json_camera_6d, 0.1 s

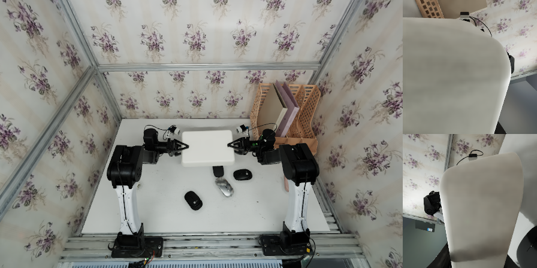R 140 62 915, -100 1 -2, -1 40 92, 41. L -72 71 911, 100 3 -3, -2 -40 -92, 41. Camera 895, 0 -64 -77
{"right": {"position": [0.140, 0.062, 0.915], "rotation": [-0.020, -0.918, 0.395, -0.012, 0.395, 0.918], "gripper": 0.041}, "left": {"position": [-0.072, 0.071, 0.911], "rotation": [0.041, -0.917, 0.396, -0.017, -0.397, -0.918], "gripper": 0.041}}

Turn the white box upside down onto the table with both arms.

{"right": {"position": [0.139, 0.060, 0.914], "rotation": [-0.013, -0.762, 0.648, -0.003, 0.648, 0.762], "gripper": 0.028}, "left": {"position": [-0.072, 0.062, 0.912], "rotation": [-0.009, -0.761, 0.649, 0.000, -0.649, -0.761], "gripper": 0.028}}
